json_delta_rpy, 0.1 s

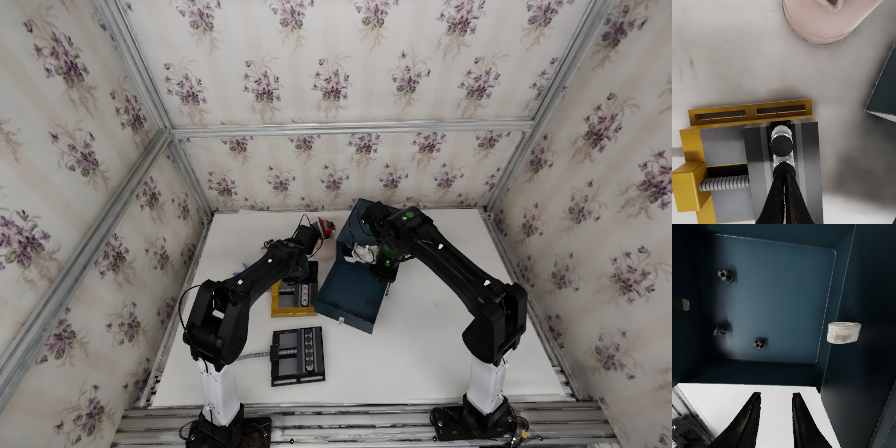R 322 -92 194, 11 12 -99, 93 -37 6, 24. L 398 124 78, 32 -4 -95, -11 -99 1, 0. Camera -114 34 904, 66 -2 -75, -5 -100 -2

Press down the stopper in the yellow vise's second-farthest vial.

{"right": {"position": {"x": 1.4, "y": 4.4, "z": -12.3}, "rotation": {"roll": -1.1, "pitch": 0.8, "yaw": -0.5}}, "left": {"position": {"x": -0.3, "y": 0.5, "z": -6.3}, "rotation": {"roll": 0.5, "pitch": 0.8, "yaw": 0.0}}}
